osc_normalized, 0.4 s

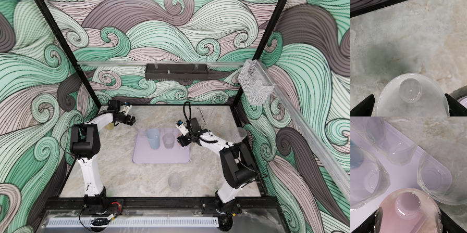R 368 -118 87, 45 37 -81, 65 -76 1, 72. L 537 269 69, 54 -19 -82, -34 -94 0, 89. Camera -130 -64 879, 65 0 -76, 0 -100 0

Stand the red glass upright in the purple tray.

[0.000, -0.004, -0.001, 0.001, -0.001, 0.001, -0.36, 0.000, -0.006, 0.000, 0.000, 0.000, 0.000, -0.82]
